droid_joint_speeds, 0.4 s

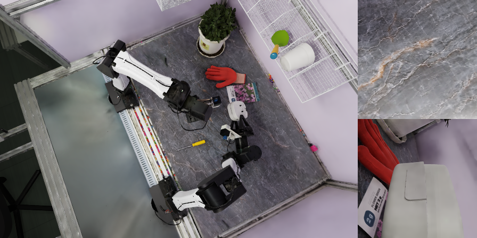R joints 8 123 54 60 -60 -66, 445 -98 116, 38 92 -9, 50 -12 86, 39. L joints -54 100 88 -57 -14 -39, 278 2 172, 40 -14 -91, -21 -98 5, 40. Camera 117 -124 941, 9 17 -98, 90 -43 0

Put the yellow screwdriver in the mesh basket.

[-0.39, 0.33, 0.93, -1.56, -0.40, 0.52, 1.00, -0.51, 0.20, -0.02, 0.13, -0.40, -0.47, 0.55]
